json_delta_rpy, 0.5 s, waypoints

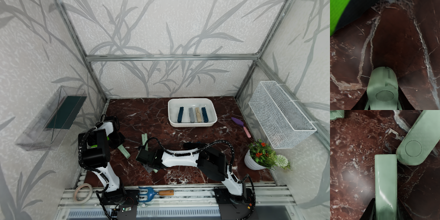R 182 160 14, 30 29 -91, 70 -72 0, 26. L 293 368 13, 0 0 -100, 71 -71 0, 32. Camera -121 61 882, 64 0 -77, -1 -100 -1

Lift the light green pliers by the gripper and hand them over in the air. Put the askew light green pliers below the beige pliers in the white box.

{"right": {"position": {"x": -0.6, "y": -2.3, "z": 12.0}, "rotation": {"roll": -0.3, "pitch": 0.4, "yaw": 0.0}, "grip": 0.24}, "left": {"position": {"x": -1.4, "y": 0.1, "z": 7.0}, "rotation": {"roll": 0.0, "pitch": 0.4, "yaw": 0.0}, "grip": 0.30}}
